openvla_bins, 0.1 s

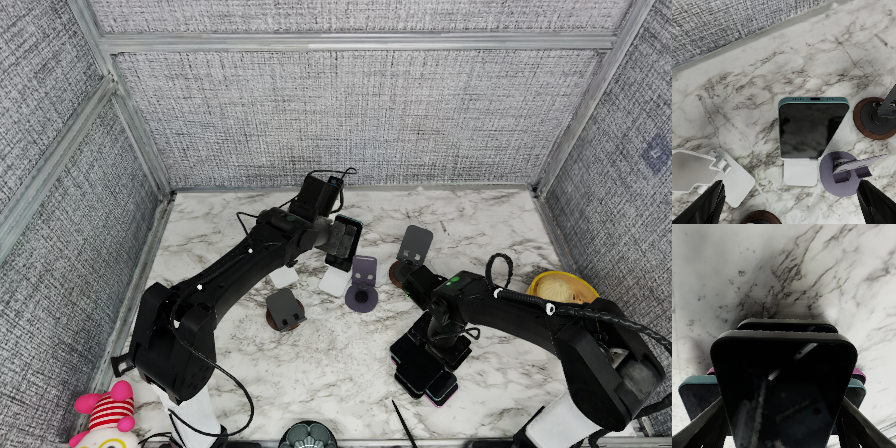R 214 281 870, 2 66 75, 68 54 -49, 71. L -19 15 888, 22 1 97, 92 34 -21, 91. Camera 896, -1 -64 -77

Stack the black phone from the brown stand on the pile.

126 128 129 128 128 128 156 128 128 128 128 128 128 255
